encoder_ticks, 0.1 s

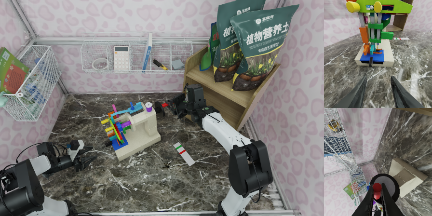R joints 18 97 76 -10 -24 84, 453 -86 224, 62 62 -48, -43 -24 -87, 16. L joints 29 85 32 -23 71 76, 272 270 93, 52 -80 -31, -84 -54 0, 49. Camera -122 -55 879, 64 0 -77, -1 -100 -1
2250,3148,2912,1931,1779,3001,16,2376,3017,2411,1788,2858,2911,49

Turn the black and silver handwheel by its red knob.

2238,3136,2868,1893,1750,2991,9,2376,3017,2411,1788,2858,2911,50
